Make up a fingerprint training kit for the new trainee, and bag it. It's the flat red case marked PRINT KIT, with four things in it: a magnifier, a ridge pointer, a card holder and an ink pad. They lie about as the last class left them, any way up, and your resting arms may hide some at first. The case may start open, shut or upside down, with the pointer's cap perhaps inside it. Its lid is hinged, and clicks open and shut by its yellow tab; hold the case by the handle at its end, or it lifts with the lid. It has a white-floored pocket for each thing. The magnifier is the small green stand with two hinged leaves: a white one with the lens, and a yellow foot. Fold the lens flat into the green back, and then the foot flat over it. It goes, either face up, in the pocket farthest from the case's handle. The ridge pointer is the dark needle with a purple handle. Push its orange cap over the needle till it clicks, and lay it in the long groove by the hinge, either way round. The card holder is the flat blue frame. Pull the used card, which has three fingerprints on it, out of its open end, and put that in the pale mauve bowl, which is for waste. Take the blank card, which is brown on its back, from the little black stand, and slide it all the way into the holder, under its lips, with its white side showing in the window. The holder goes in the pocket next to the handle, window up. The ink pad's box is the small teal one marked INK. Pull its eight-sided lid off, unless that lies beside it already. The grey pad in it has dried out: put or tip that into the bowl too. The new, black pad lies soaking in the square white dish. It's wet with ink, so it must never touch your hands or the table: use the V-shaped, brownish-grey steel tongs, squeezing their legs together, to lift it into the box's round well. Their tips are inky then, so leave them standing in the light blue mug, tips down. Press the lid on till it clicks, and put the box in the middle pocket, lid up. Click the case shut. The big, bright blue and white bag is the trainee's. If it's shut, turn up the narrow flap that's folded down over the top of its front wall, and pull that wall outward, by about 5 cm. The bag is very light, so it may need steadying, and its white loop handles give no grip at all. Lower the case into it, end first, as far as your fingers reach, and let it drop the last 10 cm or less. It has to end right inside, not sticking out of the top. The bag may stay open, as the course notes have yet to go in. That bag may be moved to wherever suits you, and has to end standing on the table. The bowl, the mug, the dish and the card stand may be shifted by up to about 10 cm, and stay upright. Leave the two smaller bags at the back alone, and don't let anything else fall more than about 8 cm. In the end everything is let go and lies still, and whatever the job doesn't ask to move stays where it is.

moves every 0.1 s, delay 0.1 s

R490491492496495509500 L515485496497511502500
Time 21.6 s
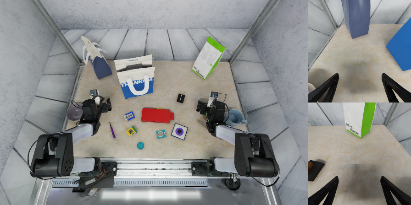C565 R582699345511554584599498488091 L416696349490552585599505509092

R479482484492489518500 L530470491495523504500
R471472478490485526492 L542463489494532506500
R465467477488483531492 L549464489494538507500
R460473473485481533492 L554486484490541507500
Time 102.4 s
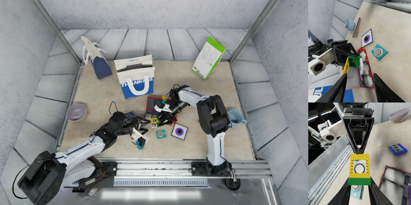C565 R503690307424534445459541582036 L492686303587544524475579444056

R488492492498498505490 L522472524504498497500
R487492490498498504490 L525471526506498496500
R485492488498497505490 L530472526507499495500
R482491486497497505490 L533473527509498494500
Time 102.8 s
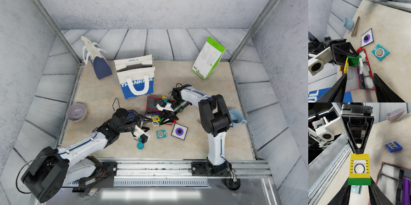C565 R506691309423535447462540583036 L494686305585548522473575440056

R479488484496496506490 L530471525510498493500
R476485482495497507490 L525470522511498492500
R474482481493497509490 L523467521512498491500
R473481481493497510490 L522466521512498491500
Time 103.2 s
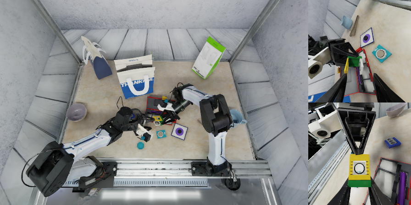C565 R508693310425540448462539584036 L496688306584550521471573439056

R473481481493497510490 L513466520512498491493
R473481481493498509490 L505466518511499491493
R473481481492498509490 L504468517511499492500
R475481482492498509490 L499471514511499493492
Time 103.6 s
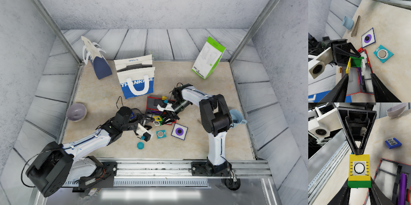C565 R507693310425539447461538584036 L496686307585548522473575440049

R479483485493499508490 L496478510509499494492
R490485497494503507490 L491486508507498496495
R496488505495505506490 L491496506503498499500
R501494507498504503490 L490501502502499500489
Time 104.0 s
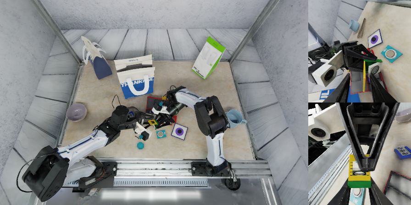C565 R500689303425532442455541580036 L496680309588541525477581446041

R503499506 L491500500501499500489
R504502505 L490501499501499500494
R503503504 L490501499
R502503502 L489502499
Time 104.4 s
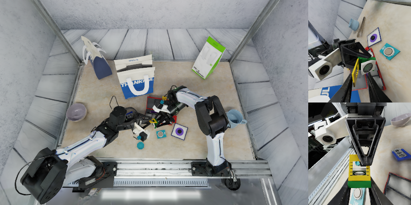C565 R500688305422528443457542580036 L494681308588541526478581446031

R501503500 L490502500
R501503500 L493501500
R501504500 L496502500
R501503500 L497502500
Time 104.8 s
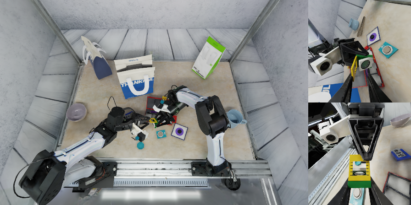C565 R500688305422528444457541580036 L492681308588541526478582447031

R501503500 L497501501
R500502500 L497501501
L497500501
L498500500
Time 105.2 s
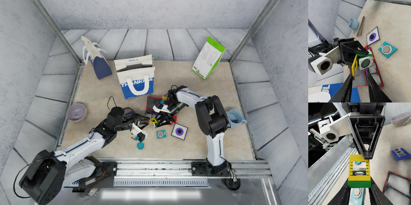C565 R500688305423530443457541580036 L491681308588541526478582447031

hold
hold
hold
hold
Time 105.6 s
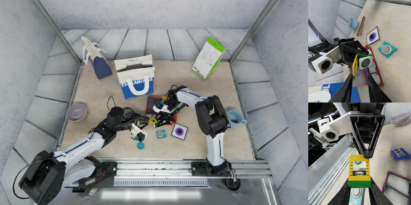C565 R500688305423530443456540581036 L491681308587541526478581446031

hold
L505498502499501503500
L510495504499503506500
L514493506499503507500
L516494509500502507500
L515501507499501506500
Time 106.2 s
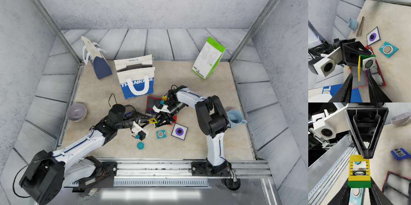C565 R500688305423530443456540581036 L493679309587544524474580447031

L513506507499500505500
L513504509500499504500
L513501509501499502500
L512498510
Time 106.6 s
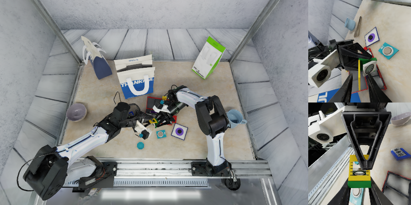C565 R500688305423530443456540581036 L496681310585548521470578445031

L512499510
L513498510503498500500
L514497510503498500500
L512495510503498499500
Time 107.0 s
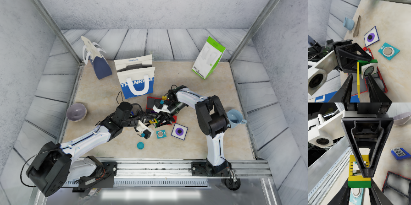C565 R500689305423530443456540581036 L498683310584550521468577445031

L510494509502498499500
L508494509502498499500
L508494509502498499500
L508494509502498499500
L508494508502498499500
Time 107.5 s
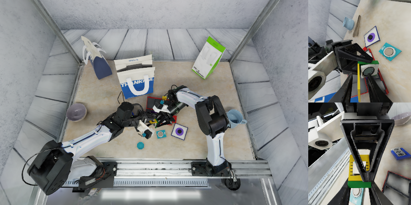C565 R500689305423530443456540581036 L498683311584550521468577445031

L506493507503498499500
L504494505
L502497503
hold
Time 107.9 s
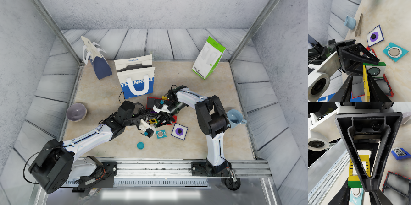C565 R500689305423530443456540581036 L500681312584548523470579446031

hold
L500502499
L500502499
hold
L499502499
hold
L499502499
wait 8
L493499497
L486497495
L481497492
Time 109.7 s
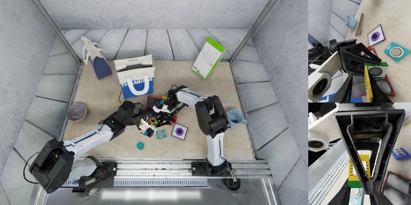C565 R500688305423530443456540581036 L500681313584548524470579447031

L477496490
R502502499 L477498488
R502502499 L478501487
R502502499 L483506486
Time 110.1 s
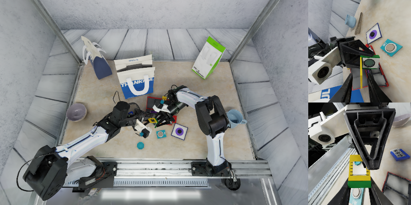C565 R500688305422529444457540581036 L494680312584549525470579446031

R501502499 L488509486
R502502499 L493511486
R501502499 L495510488
R501502499 L498510489
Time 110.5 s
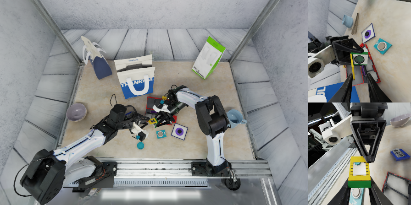C565 R500688305423529444457540581036 L490684309583550524469578445031

R501502499 L501510490
L504510492
L507512494
L509513496
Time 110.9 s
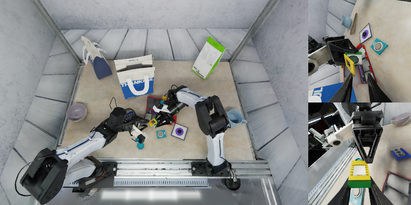C565 R500688305423530443456540580036 L490688306584549524469579446031

L511512499
L512510502
L512509503
L508505503
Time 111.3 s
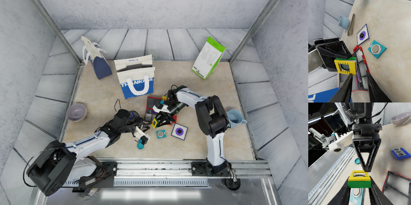C565 R500689305423530443456540580036 L494693306584550522468578446031

L504500502
R498498500 L502499501
R498498499
R498498499 L495494498
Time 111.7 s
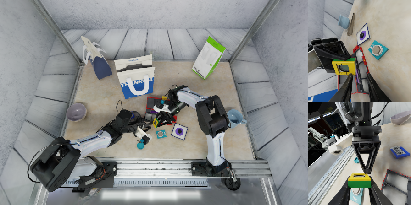C565 R501689306423531444457540581036 L495693306584549523469578446031

R498498499 L490489496
R498498499 L491482497500499499513
L495479498500500500513
L501480500499500500520
L506477504499500500513
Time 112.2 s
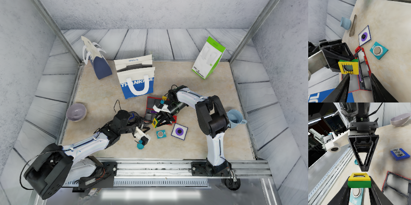C565 R500688305423529444457540581036 L494689305584548523469579447046

L505480503500500500508
L502485503
L500492500
L500494500
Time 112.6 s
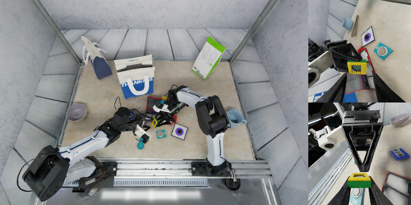C565 R500688305423529444457540581036 L495686306584549523469578446056

L501492501
L501491501
L501491501
L501493501
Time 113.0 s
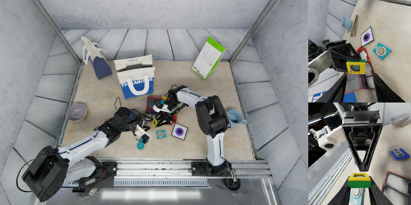C565 R500688305423529444457540581036 L495685306584550523469578446056

L500496501
hold
hold
hold
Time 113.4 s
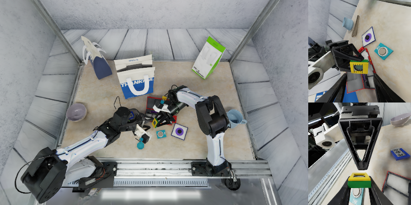C565 R500688305423529444457540581036 L495684306584549523469578446056

L505501501499501501500
L508501501498502502500
L510503501497502504500
L507508500496501504500
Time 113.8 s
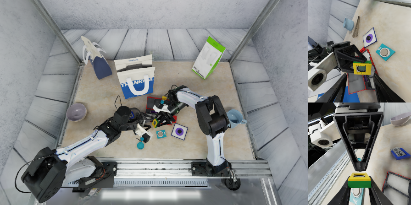C565 R500688305423530444457541581036 L496682307584549523469579447056

L505513499496501504500
L505515499496500503500
L506514501497500503500
L507511502
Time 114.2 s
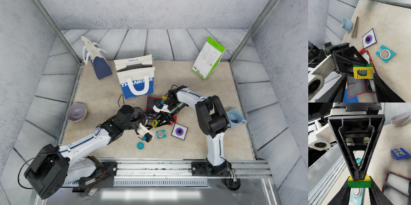C565 R500688305423530444457541581036 L498684307583551520466577445056

L505507503
L503505502
L502504502
L502504502
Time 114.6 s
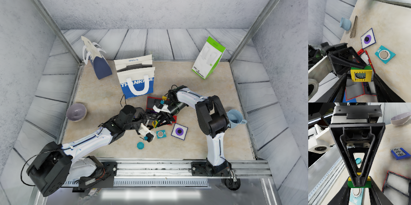C565 R500688305423530444457540581036 L499685307583553520465575444056

L502504501
L502504501
L502504501
L501502501
hold
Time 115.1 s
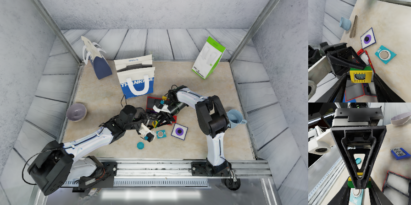C565 R500688305423530444457540581036 L500686307582553520465575444056

hold
L500500500500500500460
L500501500500500500460
L500499500501500499460
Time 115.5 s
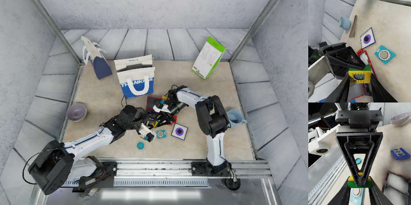C565 R500688305423530444457540581036 L500686307582553520465575444042

L500499500501500499460
L500499500501500499460
hold
hold
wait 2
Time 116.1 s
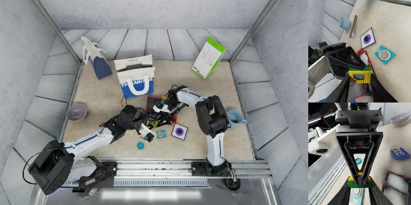C565 R500688305423530444457540581036 L500686307582553520465575444042

R500500500500500500517
R499500500500500500517
R499500500500500500516
L498502499
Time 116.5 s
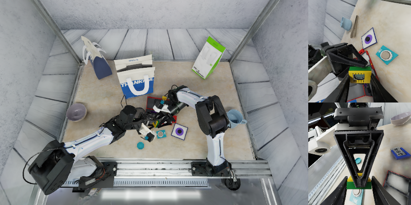C565 R500688305423530444457541581051 L500685307583551521467577445042

L498504498
L498504497
L498504497
L498504498
L498503498
R508496507 L499502498
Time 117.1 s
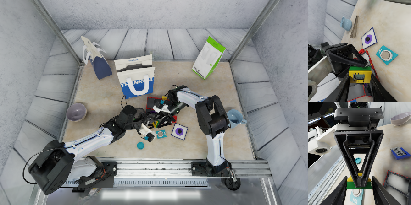C565 R500688305423530444457541581051 L500686307583551521466577445042

R517493514
R524491519
R529493522
R523502512497498498500 L498496506494493507490
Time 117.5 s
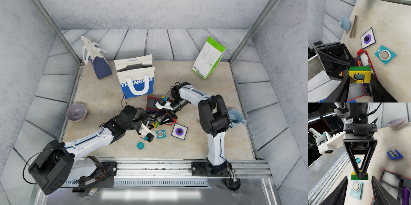C565 R504684310422530446457537582051 L500686307583552520466576445042

R514506502495497497500 L495494512488487515490
R523504492493507490500 L493489519484480521490
R535501488493517483500 L492487522482476524490
R548499489495526478500 L486501519478473528490
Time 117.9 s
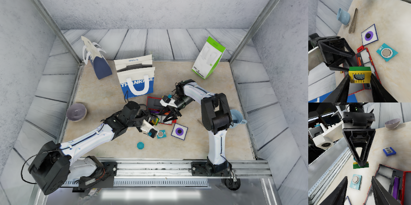C565 R510685310421531448461540583051 L500681311574563524464567436042

R550494501502531476500 L480515516474472531490
R548499507503532475500 L477527513474471533490
R547507506500533473500 L476531512475471533490
R532511509498524480500 L476538511476472532490
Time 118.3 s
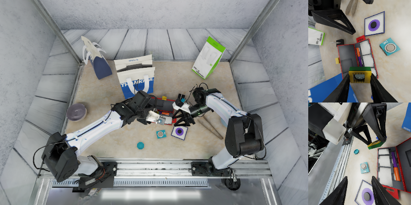C565 R526679305417548473496544590051 L499682318549584523467543416042

R519512511497515487500 L476541511477472531490
R508512512498507493500 L476542510478473530490
R504512508498503495500 L477540510479473530490
R503511506499502497500 L480537506484479524490
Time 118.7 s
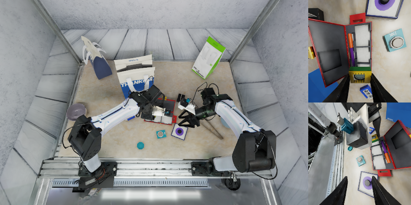C565 R532680306420558485516545588051 L497694323519598511481515403042

R502510505499501497500 L482536501489484518490
R502508504 L482524497493490512490
R501506503 L486512499496493508490
R501502502 L490506500498496506490
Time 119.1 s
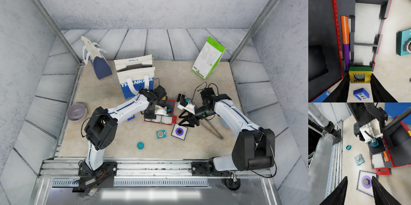C565 R532682307421560485518545587051 L495703324504600503493503400042

L491504501498497505490
L491504501498497505490
L492504501498497505490
L493504501499498504490
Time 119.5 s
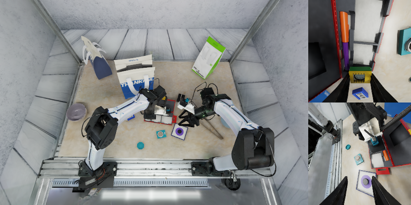C565 R532682307422560485518545587051 L494704324502600502494502400042

L496502501
L498500500
hold
hold
